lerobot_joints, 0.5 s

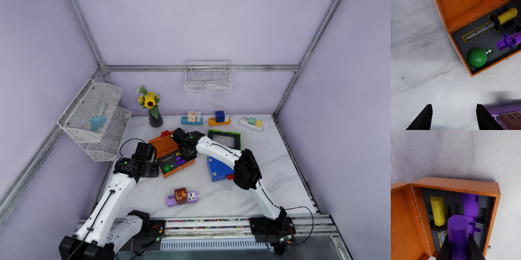R joints 53 135 125 -60 8 112, 346 110 89, 30 18 -94, -82 -45 -35, 18. L joints -13 58 55 -63 -7 -13, 221 267 164, 42 2 -91, 0 -100 -2, 51. Camera -128 63 874, 64 -1 -77, -2 -100 0
{"right_j1.pos": 52.7, "right_j2.pos": 134.9, "right_j3.pos": 124.8, "right_j4.pos": -60.2, "right_j5.pos": 7.9, "right_j6.pos": 112.1, "right_grip.pos": 19, "left_j1.pos": -13.4, "left_j2.pos": 58.1, "left_j3.pos": 54.6, "left_j4.pos": -63.3, "left_j5.pos": -6.8, "left_j6.pos": -12.7, "left_grip.pos": 56}

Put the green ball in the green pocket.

{"right_j1.pos": 52.5, "right_j2.pos": 136.0, "right_j3.pos": 121.7, "right_j4.pos": -56.9, "right_j5.pos": 8.4, "right_j6.pos": 112.8, "right_grip.pos": 2, "left_j1.pos": -12.4, "left_j2.pos": 58.6, "left_j3.pos": 54.7, "left_j4.pos": -60.9, "left_j5.pos": -6.9, "left_j6.pos": -14.6, "left_grip.pos": 55}
